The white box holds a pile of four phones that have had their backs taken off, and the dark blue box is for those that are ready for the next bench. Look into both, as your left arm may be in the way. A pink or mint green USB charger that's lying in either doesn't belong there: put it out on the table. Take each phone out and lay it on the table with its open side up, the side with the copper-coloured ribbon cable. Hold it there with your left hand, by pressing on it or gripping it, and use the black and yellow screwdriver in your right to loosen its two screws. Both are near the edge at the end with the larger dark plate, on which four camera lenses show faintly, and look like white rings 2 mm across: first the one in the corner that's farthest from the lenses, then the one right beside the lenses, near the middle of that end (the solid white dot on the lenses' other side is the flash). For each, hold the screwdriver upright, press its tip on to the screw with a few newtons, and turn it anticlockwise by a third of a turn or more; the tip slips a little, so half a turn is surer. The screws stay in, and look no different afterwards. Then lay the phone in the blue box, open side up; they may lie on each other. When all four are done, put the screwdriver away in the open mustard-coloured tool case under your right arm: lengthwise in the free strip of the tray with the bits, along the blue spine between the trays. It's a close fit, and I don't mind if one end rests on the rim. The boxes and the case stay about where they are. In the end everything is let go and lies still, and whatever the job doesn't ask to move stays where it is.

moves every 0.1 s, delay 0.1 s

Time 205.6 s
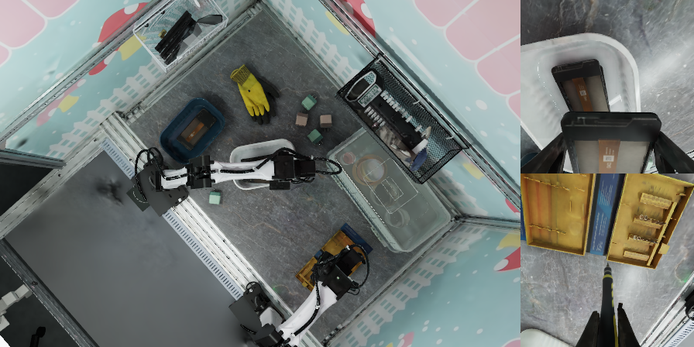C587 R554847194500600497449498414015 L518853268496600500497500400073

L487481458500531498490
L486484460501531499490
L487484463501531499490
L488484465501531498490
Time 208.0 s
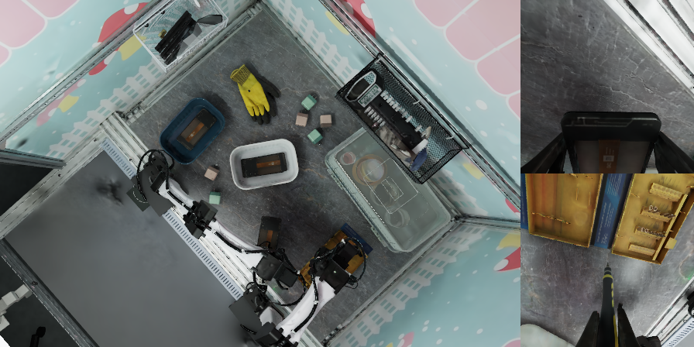C587 R551847200500600497453498412015 L504860199498600502401498514073

R487499529500500500490 L501522494499505497490
R485499530500500500490 L504517491498504495490
R481499536500499500490 L502521492498504495490
R485500527 L501514492498503496490
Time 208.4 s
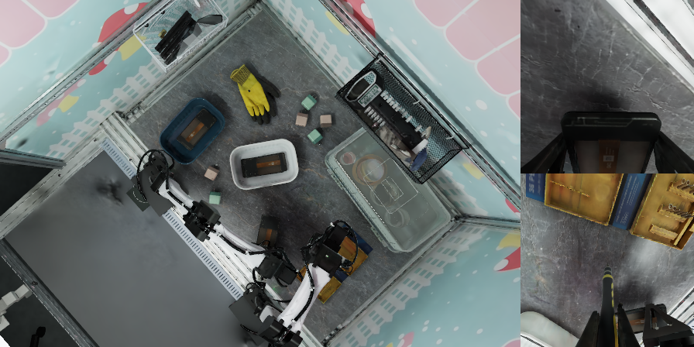C587 R546847211501600498458499409015 L503871200496600504401496516073

R482500523499500501490 L502510492498503496490
R477500522499500501490 L503507491498503495490
R471499527499498501490 L500512493498503497490
R476500520 L498510495499503498490
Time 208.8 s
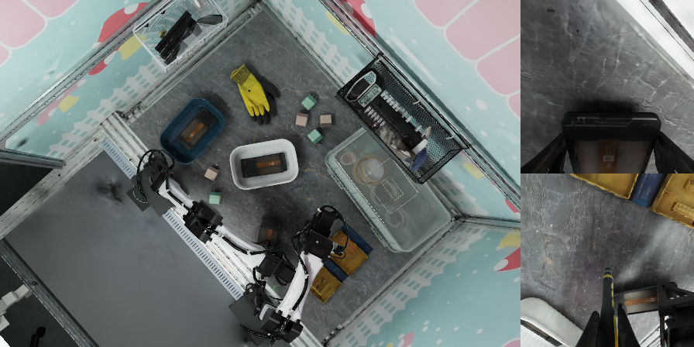C587 R540847221501600499463499407015 L504877199498600503401498516073

R475500515498499501490 L499508495498503498490
R471500512498499501490 L500508495497503498490
R469500512498499501490 L499509497496503499490
R467503511498498500490 L499505496496503499490
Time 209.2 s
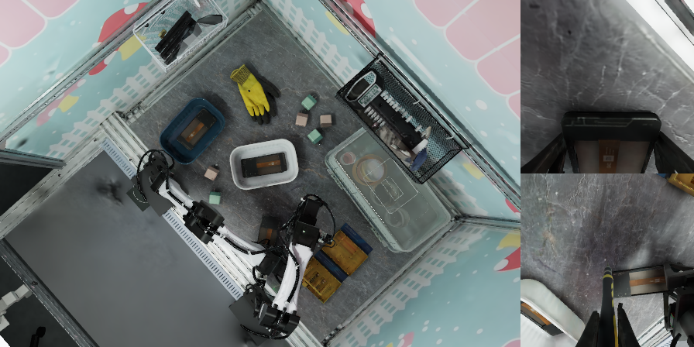C587 R530846228501600499468499405015 L504881199499600502401499516073

R472506508498499500490 L497503496497503500490
R482506503 L496503495497504500490
R489512500 L496503495497504501490
R493516498499503500490 L496503495498504501490
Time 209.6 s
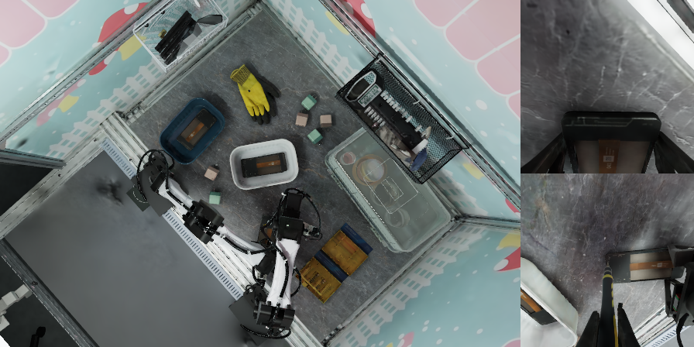C587 R521847231501600499473499404015 L504881199500600502401499516073

R493520496498503500490 L496502495498503501490
R494515497 L496502496498503501490
R496512499 L497502497
R497510498 L497502498
